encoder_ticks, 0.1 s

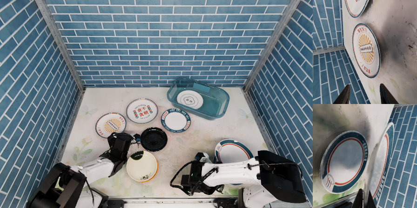R joints 75 90 44 -87 44 52, 140 -242 112, 53 -66 -52, 35 -39 85, 4. L joints -26 74 19 14 -40 60, 310 272 85, 81 32 -49, -46 -19 -87, 44. Camera -127 67 878, 64 -1 -77, -1 -100 0
2897,3072,2546,1060,2552,2637,4,1751,2893,2269,2211,1589,2731,44

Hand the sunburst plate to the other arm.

2888,3103,2536,1079,2528,2698,0,1751,2893,2267,2208,1585,2730,45
